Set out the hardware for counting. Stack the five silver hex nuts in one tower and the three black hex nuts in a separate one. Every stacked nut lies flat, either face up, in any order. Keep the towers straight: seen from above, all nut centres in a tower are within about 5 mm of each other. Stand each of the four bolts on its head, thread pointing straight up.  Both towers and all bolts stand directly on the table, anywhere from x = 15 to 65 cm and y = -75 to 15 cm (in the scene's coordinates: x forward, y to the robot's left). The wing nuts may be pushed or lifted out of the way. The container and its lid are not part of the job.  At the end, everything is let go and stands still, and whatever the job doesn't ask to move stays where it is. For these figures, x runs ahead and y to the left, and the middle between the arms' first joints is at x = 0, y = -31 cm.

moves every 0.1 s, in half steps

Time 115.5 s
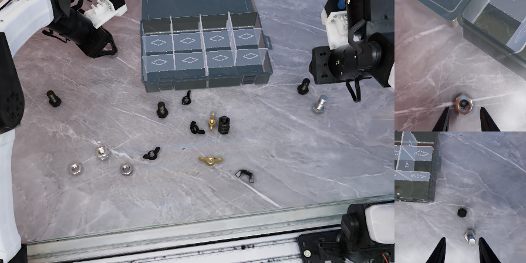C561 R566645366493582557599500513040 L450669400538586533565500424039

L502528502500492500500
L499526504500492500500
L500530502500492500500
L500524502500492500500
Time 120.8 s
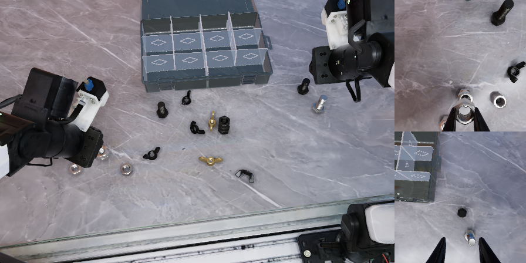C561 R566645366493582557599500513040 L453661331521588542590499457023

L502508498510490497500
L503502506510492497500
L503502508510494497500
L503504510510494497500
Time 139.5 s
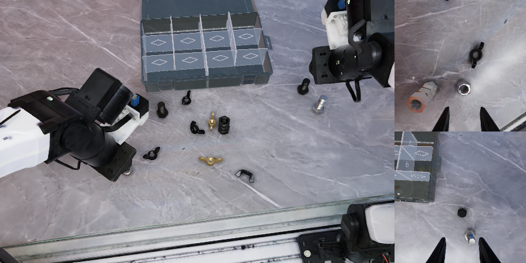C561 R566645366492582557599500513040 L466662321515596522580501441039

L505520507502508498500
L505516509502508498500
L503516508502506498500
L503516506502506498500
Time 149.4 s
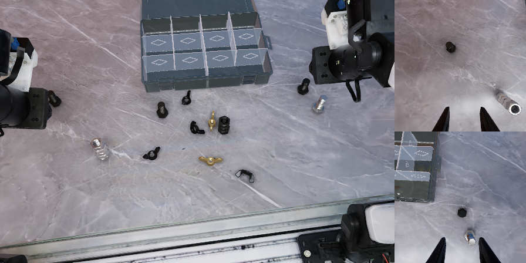C561 R566645366492582557599500513040 L427645339500589546600501498039

L443486531520484501500
L454484530520488501500
L473482525516494502500
L481484522514496502500
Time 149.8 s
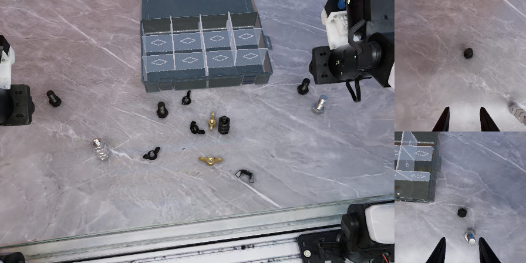C561 R566645366492582557599500513040 L420646342496586550600501507039

L483486522514496502500
L479488519514494502500
L480492517512494502500
L482490518512496502500
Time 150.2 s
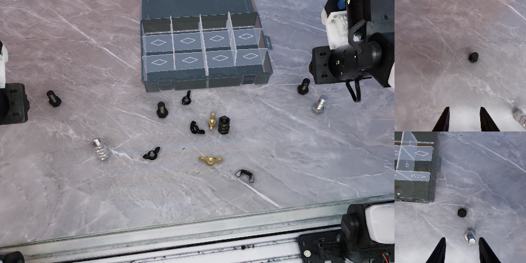C561 R566645366492582557599500513040 L417646343494585553599501510039

L481488520512496502500
L481490520512496502500
L486492516510498501500
L492492515508500501500
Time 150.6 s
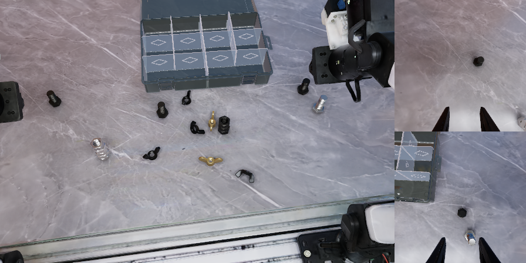C561 R566645366492582557599500513040 L414646344492583555599500513039

L498492514508500501500
L500490512506502501500
L501492510506502501500
L501492510
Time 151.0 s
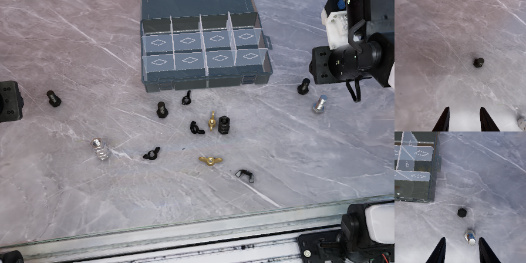C561 R566645366492582557599500513040 L414646344493583556599500513039

L499492510
L499494506
L499496504
hold
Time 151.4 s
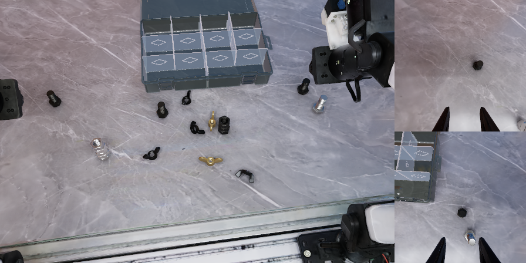C561 R566645366492582557599500513040 L414645345493582557599500513039

hold
hold
hold
hold
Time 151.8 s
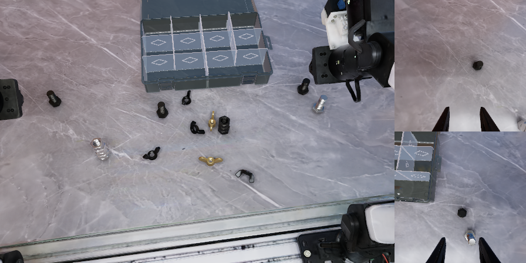C561 R566645366492582557599500513040 L414645345493582557599500513039

hold
hold
hold
hold
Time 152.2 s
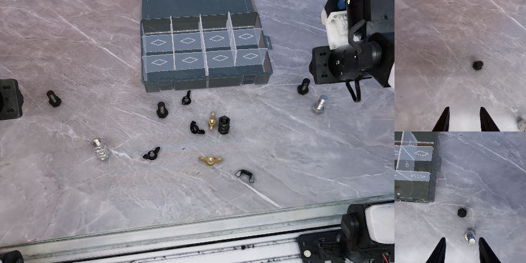C561 R566645366492582557599500513040 L414645345493582557599500513039

hold
hold
hold
hold
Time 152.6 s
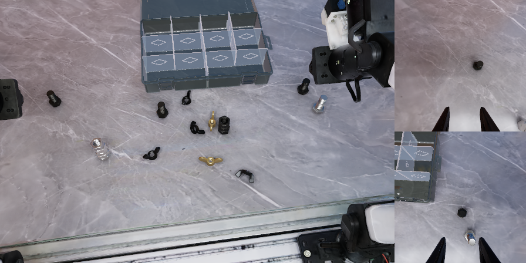C561 R566645366492582557599500513040 L414645345493582557599500513039

done
